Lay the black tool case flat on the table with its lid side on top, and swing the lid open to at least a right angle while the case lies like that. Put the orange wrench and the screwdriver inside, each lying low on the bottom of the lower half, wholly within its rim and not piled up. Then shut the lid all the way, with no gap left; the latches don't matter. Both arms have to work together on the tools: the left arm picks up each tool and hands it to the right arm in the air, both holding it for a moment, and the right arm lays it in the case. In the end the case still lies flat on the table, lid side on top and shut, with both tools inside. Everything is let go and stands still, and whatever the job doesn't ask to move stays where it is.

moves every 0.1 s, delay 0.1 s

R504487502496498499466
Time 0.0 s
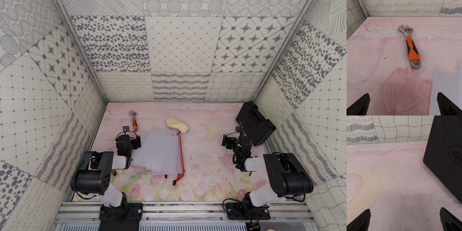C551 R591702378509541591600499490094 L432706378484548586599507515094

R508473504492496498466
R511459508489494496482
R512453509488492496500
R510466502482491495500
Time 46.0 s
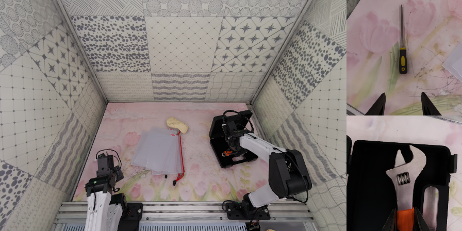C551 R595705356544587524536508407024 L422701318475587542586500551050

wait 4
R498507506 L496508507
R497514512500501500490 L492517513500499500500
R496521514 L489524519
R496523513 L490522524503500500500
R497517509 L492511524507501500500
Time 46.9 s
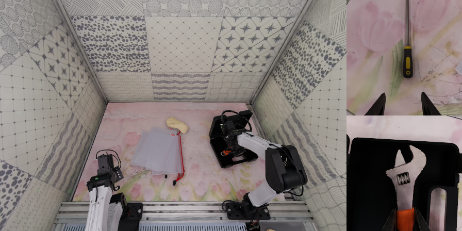C551 R594708359544587523535507406024 L420708319474590536584503554050

R498515506 L494507523508501501500
R499516503 L496507519508501501500
R499518500 L498508516507502500500
R500518497 L499506512505501500500
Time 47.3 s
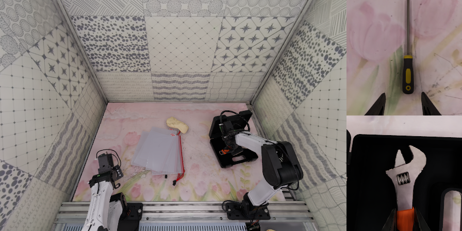C551 R594711362544586525534510407024 L418713323473589537584503554050

R500517495 L500504511505501500500
R500515494 L500504510505501500500
R501515494 L501506508504501500500
R501515493 L501506507504501499500
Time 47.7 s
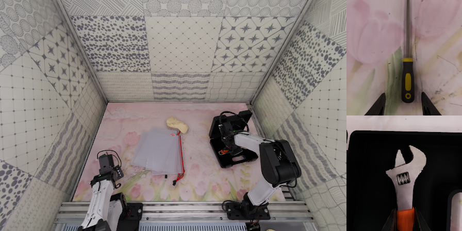C551 R594714363543586525534510407024 L417716323473589537584503554050

R501516493 L501506507504501499500
R501514493 L501503507504501500500
R501512493 L502501507504502500500
R501511493 L501498507504501500500
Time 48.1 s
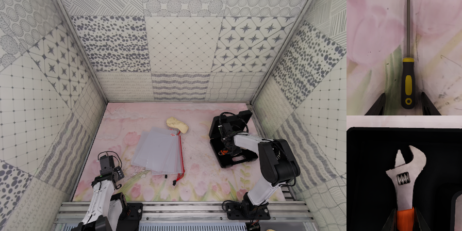C551 R594715363543586526534511407024 L417719324473589538584502554050

R501510493 L502498505503501499500
R501509493 L502498505
R500505496 L502499504
R499504496 L502499504
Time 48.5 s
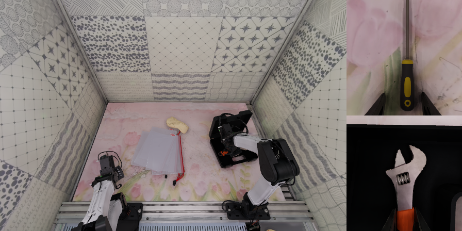C551 R594717362544586525534510406024 L417719324473588539584501554050

R499504496 L502499503
R499504496 L501499502
R499503496
R498503497
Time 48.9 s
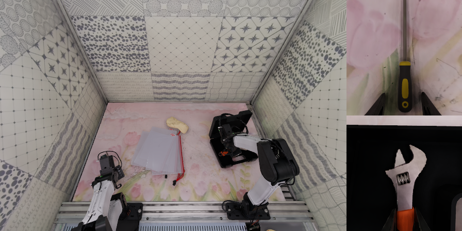C551 R594717362545586525534510406024 L417719325474588541584500554050

R498502497
R499502497
R499502497
R499502497
R499502498
R499501498
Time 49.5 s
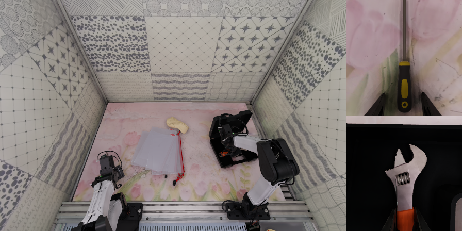C551 R594718362545586525534509406024 L417719325474588541584500554050

hold
hold
hold
hold
hold
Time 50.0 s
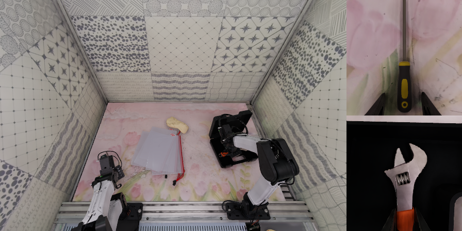C551 R594718361544586524534508406024 L417719325474588541584500554050

hold
R499499501501501501514 L500500500500500500460
R500499501500501501513 L500500500500500500460
R499499501500500501511 L500500500500500500469
L500500499499500501482
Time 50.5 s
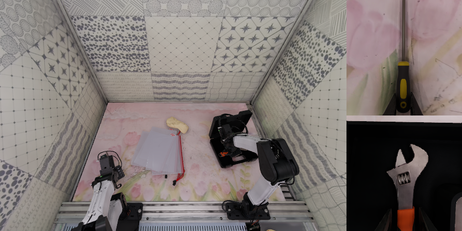C551 R594718361544586524534509406035 L417718325474588541585500553018

L500500499499500501482
L499500499499500501482
R500486498 L499487498
R500472497 L500473497
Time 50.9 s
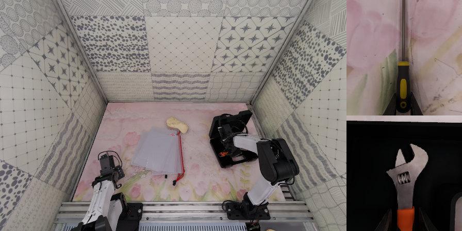C551 R594718361544587524534508406035 L418718325475588541585500553018

R495460496503499502500 L502460498500500499490
R491450500508498503500 L505455500501500498490
R481455497512496507500 L515463501500501492490
R471464495513493510500 L525471501500503487490
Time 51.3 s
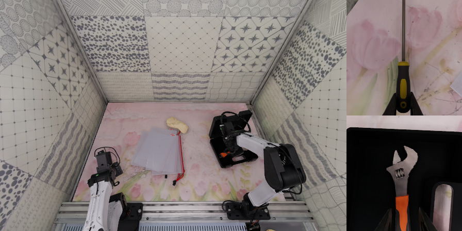C551 R592709358539589524535510407035 L418706327474586544585499553018

R465472492515491512500 L533478505501505481490
R464477490515491513500 L538481510503506478490
R463478491515491514500 L541482514505506476490
R462476495516492515500 L544481516506506475490
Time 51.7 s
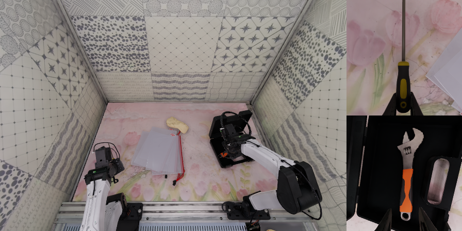C551 R581701353525590536542524412035 L426699329488587547586486548018

R461475497517492516500 L544480518507506474490
R460475498518492517500 L544478519508506474490
R459474499519492518500 L544477521508507474490
R458473502520492518500 L545474523509508473490
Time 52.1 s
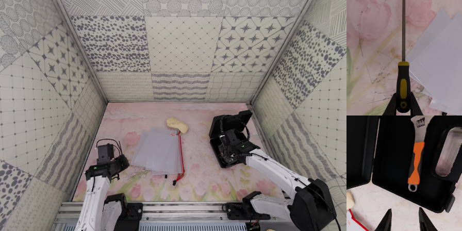C551 R569695348506588548546540420035 L437696332511586550583465542018

R456473505520492519500 L545472525509508473490
R454473508521493520500 L545471526509508472490
R453473511521493520500 L545471525509509472490
R452471514522492521500 L545471525509510472490
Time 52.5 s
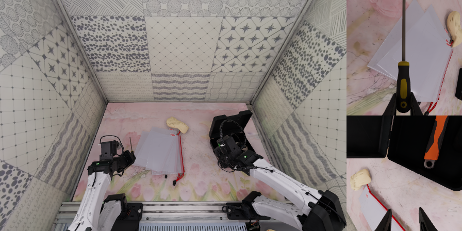C551 R557692344487581557546556431035 L449692337534579551575445536018

R451469518522492522519 L545470525509510472490
R449468520523492524519 L546470524508511471490
R447466521524492525510 L545471523508511471490
R446466522524492525500 L545472521507512471490
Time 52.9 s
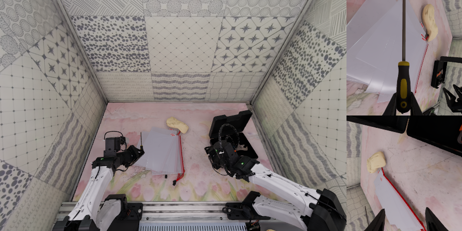C551 R544690345468570564541571443054 L461688343556566551562427528018

R446464523524492525500 L544474519507512471490
R446461523524491526500 L544475517506513471490
R446458522525491527500 L543475516506513471490
R446456521525491528500 L543472517507513471490
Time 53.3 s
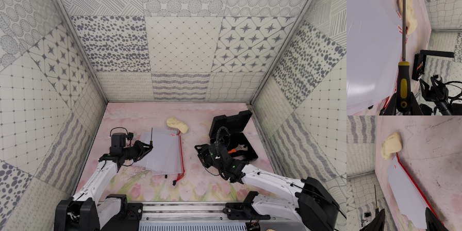C551 R530690348451555567534583456054 L473685349574549546544413522018

R449454519525491527500 L540471515508512473490
R455452516524492526500 L535471513508511475490
R463451514522494524500 L529471511509510478490
R475454510519496520500 L520474507508508484490
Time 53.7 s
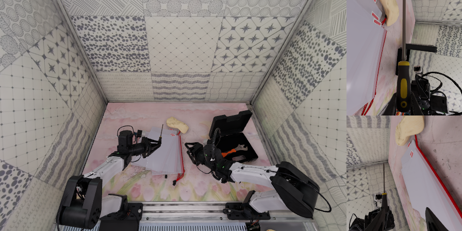C551 R516688351436538567523592469054 L484682353587530540524405519018

R479457509517497518500 L517476504508507486490
R481459508516497517500 L515479502507507488490
R482464507515498515500 L515484501506507489490
R483465506514498514500 L513487500504507491490
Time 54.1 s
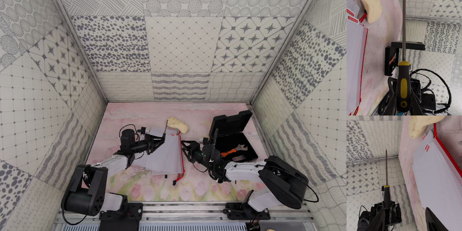C551 R511685353431527567515596476054 L488678356591518538513402515018

R484463506514498514500 L512487499505506492490
R485462507514498514500 L511487499505506492490
R485462507513499514500 L511489499505506492490
R485462507513499513500 L510490499504506493490
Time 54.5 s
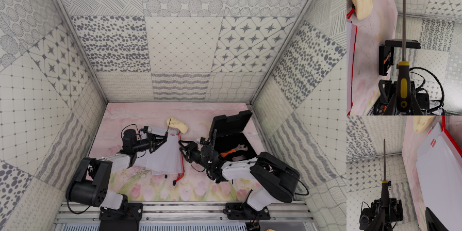C551 R507685353428522566511597480054 L491677358593512536507401513018

R488463506512500512500 L508490497504505494490
R492465505511500511500 L505490496504504496490
R495467504510501510500 L504491496505504497490
R495469504510501509500 L503494496504504498490
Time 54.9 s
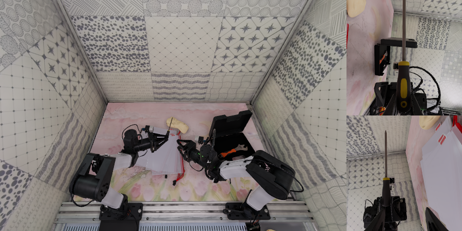C551 R505683354426517565508598483054 L493675358594507534503401513018

R496470504509501509500 L503496496503504499490
R496471504509501508500 L503497496503504499490
R497474504508501507500 L502498497502503499490
R498478503507501506500 L502498498
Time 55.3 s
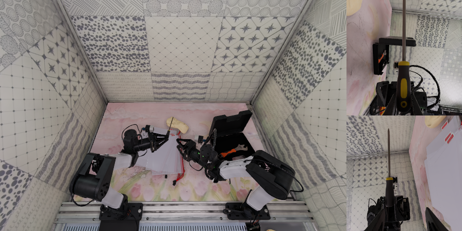C551 R504681354425513565505599486054 L493675358594506533502401511018

R499485502505501504500 L501498499
R500491501504501502500
R500495501
R501499501
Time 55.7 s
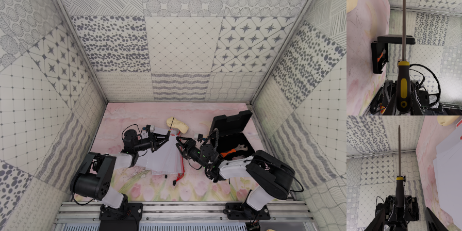C551 R504676355425506566500600491054 L494674357595505531502400509018

hold
R501502501
R500502501
R500502500
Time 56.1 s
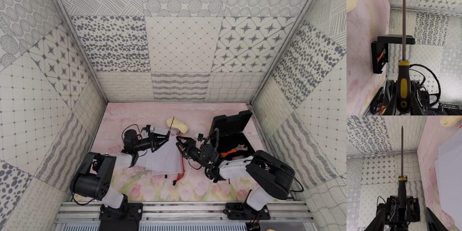C551 R504675355425505566500600492054 L494674357595505531502400509018

R500502500
R500503500
R500503500
R500503500
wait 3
R493500511499500500492
R487499522499500500492
R488498521499500500495
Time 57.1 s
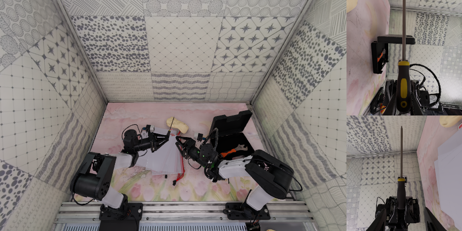C551 R502676356426506566500600492048 L494674357595505531502400509018

R489498519
R491500516
R489501517
R492502514
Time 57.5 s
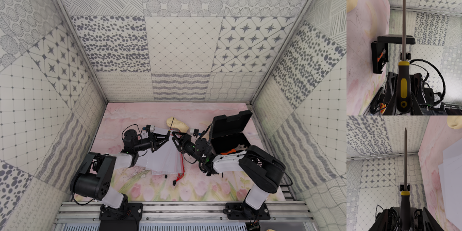C551 R498674363426505567500600492046 L494674357595505531502400510018

R492502509
R492502506
R491502505
R491501505
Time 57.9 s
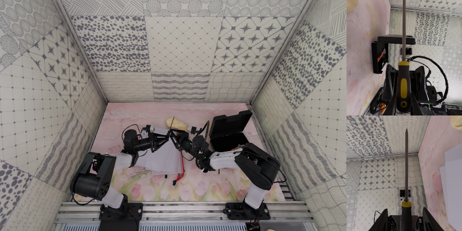C551 R495675366426506567500600492046 L493674357595505531502401510018

R492502504
R492501505
R493501503
R495501502
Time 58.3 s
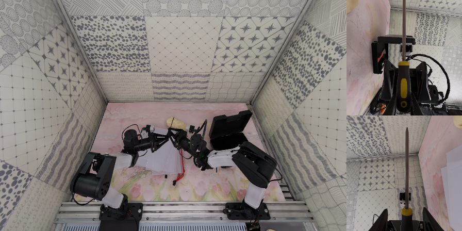C551 R493675368426506567500600491046 L493674357595505531502401510018

R497501500
R497502499
R497502498
R497501498
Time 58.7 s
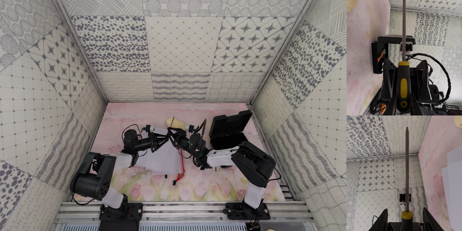C551 R492675369426506567501600491046 L493674357595505531502401510018

R498500498
hold
hold
R500500500500499501460
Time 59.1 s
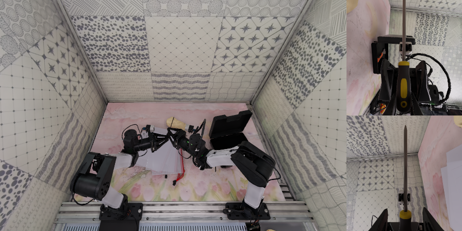C551 R492675369426507567501600491046 L493674357595505531502401510018

R500500500500499501460
R500499500500499501475
R500499500500499501484
R500499500500499501484
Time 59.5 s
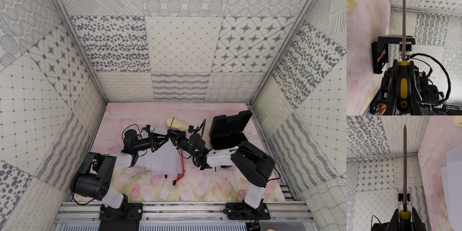C551 R492675369426507567501600491016 L493674357595505531502401510018

R500499500500499501484
hold
hold
hold
R499498499
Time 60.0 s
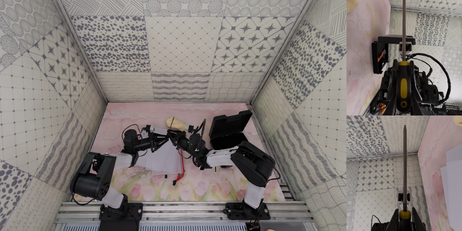C551 R492676369426507567501600491016 L493674357595505531502401510018

hold
hold
L500500500501500500532
L500499500501500500532
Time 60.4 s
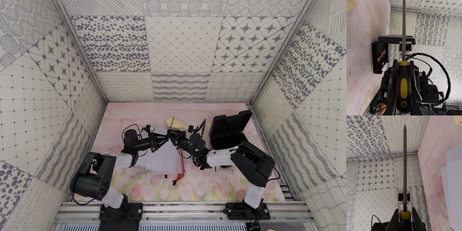C551 R492676368425507566501600490016 L493674357595505531502401510021

L500500500500500500526
R502498502
R502499502
R502499502
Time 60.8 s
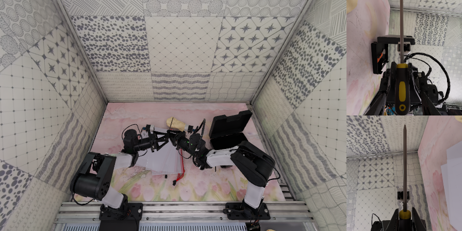C551 R491675368424507565500599490016 L494674357595505531502400509049

R514499495 L498501499
R527499487 L496501498
R539501482498504496490 L495501498
R544495481497506494490 L494501497
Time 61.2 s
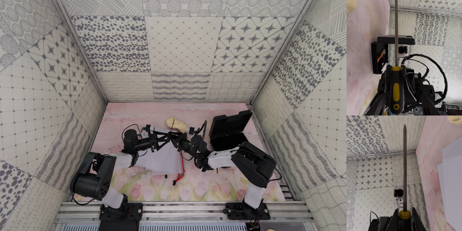C551 R495678365425509565502599488016 L493674357595505531502400509049

R545492485496508492490 L493501497
R546502486493510488490 L492501495
R548516487489511484490 L492501494
R550526487487512481490 L492501494
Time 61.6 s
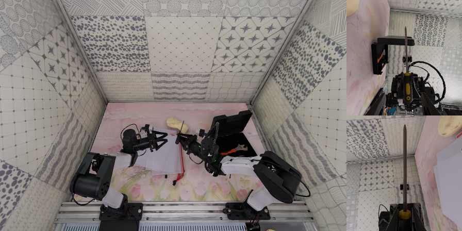C551 R507672360429513569504599486016 L492674358595504532502400509049

R552529487486512479490 L492503493
R553531486485513479490 L492505493
R553532484485513478490 L491505492
R554533483484513478490 L490505492
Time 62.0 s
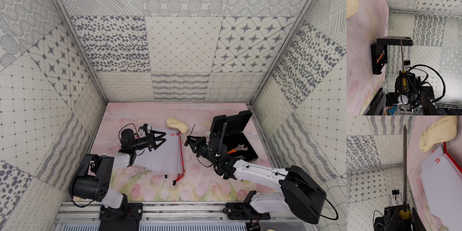C551 R520673357439528574514596476016 L490673358595504532501400509049

R556535482484513477490 L488506491499500501500
R557535482483513477490 L487507491498499501500
R558534483483513477490 L484507491498497501500
R557531483483513477490 L482507493498495501500
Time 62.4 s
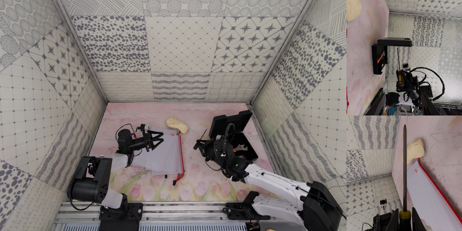C551 R533678353453545576525589463016 L486672358594504534501400508049

R557528488484513477490 L480507494498492501500
R556524491484513478490 L479507495498490501500
R556524496484514477490 L478507496498489500500
R555525499484514476490 L476507499498487500500
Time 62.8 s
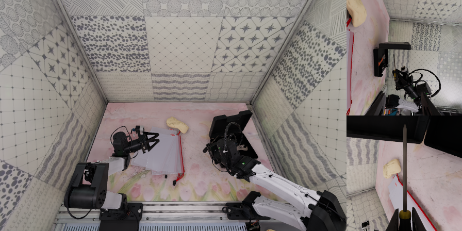C551 R548685351472562573533578446016 L480672357591504541501400508049

R552526503483513475490 L476508500497486500500
R550528506482513475490 L476506500498486500500
R548526509483513476490 L476504500498486500500
R546525511484513476490 L476506501497486500500
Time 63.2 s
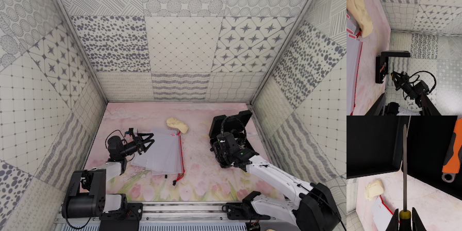C551 R561692356495576565538561431016 L473672357585504552500400507049

R544522511485512477490 L477507501497487499500
R540518509486511479490 L480509500496488499500
R535513506488509482490 L483510499495490499500
R527507499491506486490 L488507499497493499500
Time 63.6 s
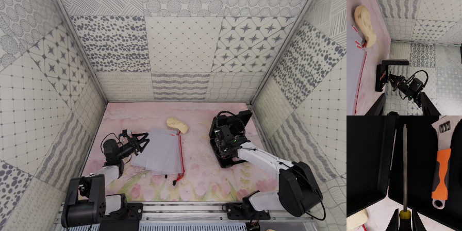C551 R570699362516583553538545419016 L467672358578503562499400507049

R525506496492505487490 L490507499497493499500
R524506495492504487490 L491509498496494499500
R524507497492505487490 L491508498496494499500
R522506496492504488490 L491506498497495500500
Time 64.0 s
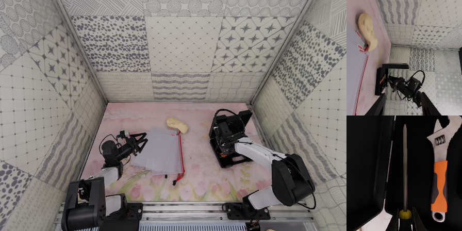C551 R574701365524584549537539415016 L464672358575503566499400507049

R521505494492504489490 L492508498496495499500
R520503494492504489490 L492510498496495499500
R520504494492504489490 L492511498496495499500
R520504494492504489490 L492510498496495499500
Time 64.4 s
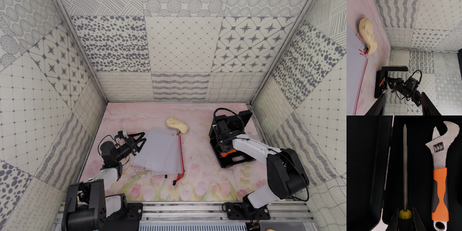C551 R577703367529584545536534413016 L463672358572503569498400506049

R519503491493503491490 L494508497497496499500
R517501489494502492490 L496507497497497499500
R515500488495502492490 L497507497497498499500
R513500488495501493490 L497507497497498500500
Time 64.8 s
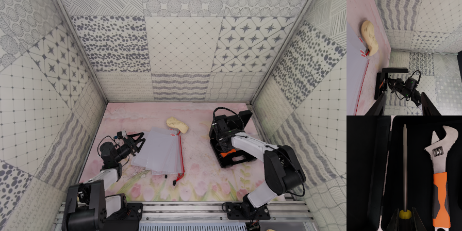C551 R578704368532584543535532412016 L462672358571503571498400507049

R513500488495501493490 L497507497497498500500
R512500488495501493490 L498507497497499500500
R511500489495501494490 L499507499
R509500491496501495490 L500505500
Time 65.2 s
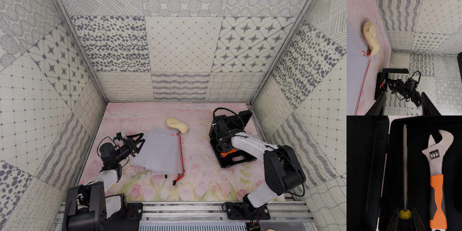C551 R580704367535584542535529411016 L461673358570504571498400508049

R505500494497500497490 L500503500
R503499497 L500502500
hold
hold
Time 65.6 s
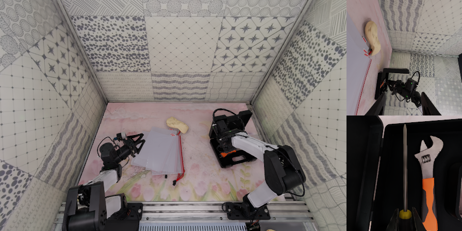C551 R582704365538584538536525410016 L461674358570505571498400510049

R499499502
R498498502
R498498502
R499499501
R499499501
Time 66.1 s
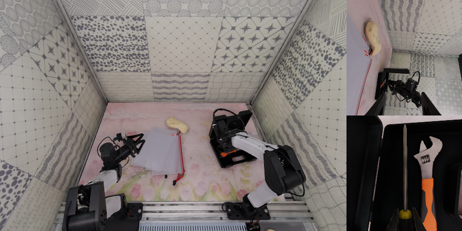C551 R582704365538584538536524410016 L461674358570505572498400510049

R499499501
R499499501
R499499501
R497509507
R496518511
R496520511
R497525509
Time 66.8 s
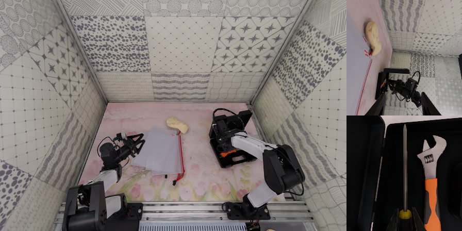C551 R581705367538584539536526410016 L461674358570505572498400510049

R498523506
R499523505
R500523502
R501523499
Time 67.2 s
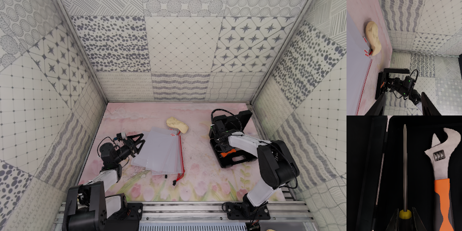C551 R580709370537583541536528411016 L461674358570505572498400510049

R501523496
R501523495497500499490
R502523495497500499490
R502523495497500499490
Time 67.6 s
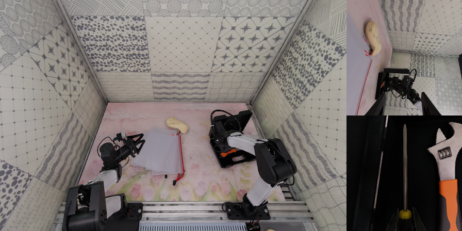C551 R580712371537583541536528411016 L461674358570505572498400510049

R502520494497500499490
R502517494497500499490
R502514493496500499490
R502514493496500499490
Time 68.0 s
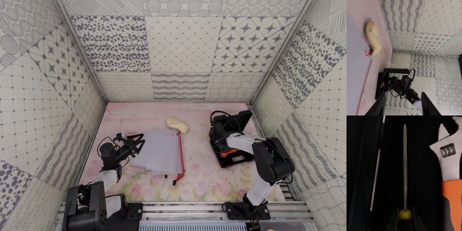C551 R580714371537583542536529411016 L461674358570505572498400510049

R502514493496500499490
R502514493496500499490
R502512493496500499490
R502508495
